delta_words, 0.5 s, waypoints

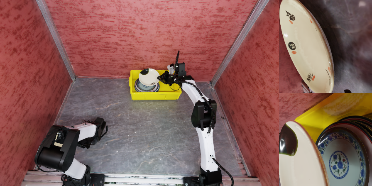R 168 733 736, -64 54 55, 66 75 3, 5. L -341 839 310, -79 61 6, 60 79 -10, 29. Camera 883, 3 78 63, 100 -4 0

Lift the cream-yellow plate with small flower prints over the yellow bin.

R left 13 down 66 away 18 tipaway 1 ccw 6 tipright 1 close 5 L left 16 down 34 away 8 tipaway 2 cw 2 close 1
